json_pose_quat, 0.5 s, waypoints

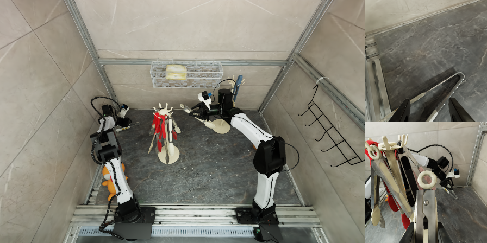R 421 26 324, -4 99 -11, 100 3 -7, 25. L 576 471 63, 64 -24 -73, -36 -93 -1, 47. Camera -114 72 885, 64 0 -77, 1 -100 1
{"right": {"position": [0.421, 0.026, 0.324], "rotation": [0.498, -0.535, -0.518, -0.444], "gripper": 0.025}, "left": {"position": [0.576, 0.471, 0.063], "rotation": [0.062, 0.915, -0.172, 0.359], "gripper": 0.047}}

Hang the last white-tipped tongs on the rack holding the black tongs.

{"right": {"position": [0.383, 0.045, 0.390], "rotation": [0.553, -0.445, -0.552, -0.437], "gripper": 0.015}, "left": {"gripper": 0.048}}
